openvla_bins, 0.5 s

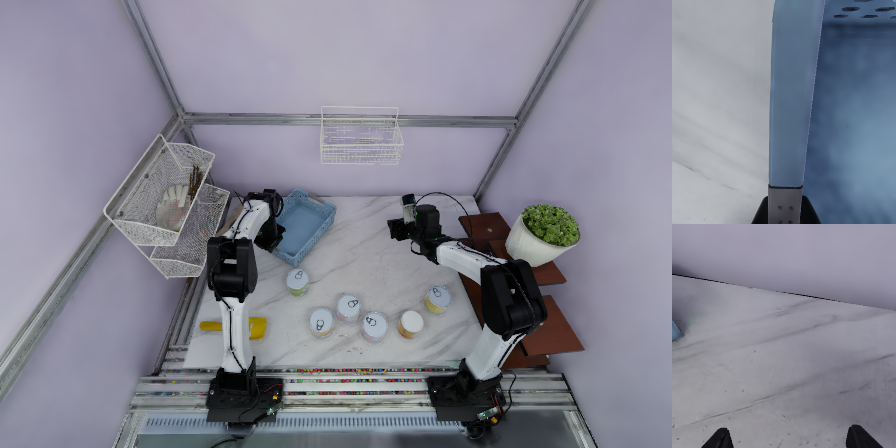R 222 -12 974, -27 -32 91, 96 -21 21, 62. L -233 87 987, -9 62 78, 53 -64 56, 11. Camera 892, 1 -63 -77

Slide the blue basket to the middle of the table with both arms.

97 111 146 108 121 104 163 170 132 125 128 148 152 0
